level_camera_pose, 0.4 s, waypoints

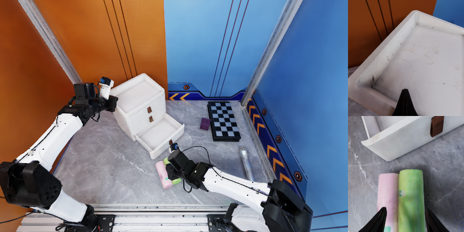R -12 714 280, -40 80 46, 89 23 39, 54. L -296 514 550, 28 50 82, 94 1 -33, 0. Camera 795, -1 76 65, 100 1 0
R497679320460580546589523539054 L426629387528550582594501467000

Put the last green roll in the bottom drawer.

R496691321462582544590521538055 L426632387527554580594500467000
